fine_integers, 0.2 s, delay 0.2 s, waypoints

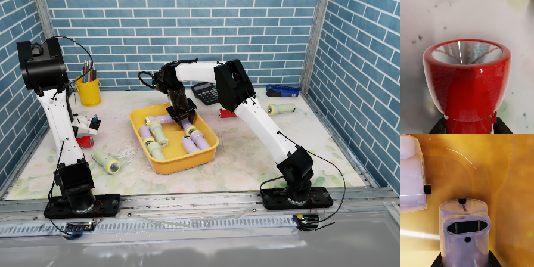R 391 10 27, 21 -18 -96, 36 -90 25, 36. L 291 421 25, 1 0 -100, -100 -4 -1, 45. Camera -596 13 664, 82 -5 -57, -6 -100 1
39133,952,2746,28511,5726,2502,3586,29112,42101,2539,-22567,21754,-17,4487

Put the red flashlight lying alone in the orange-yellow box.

38934,963,2746,28593,5693,2372,4237,29051,42176,2554,-22643,21783,85,0
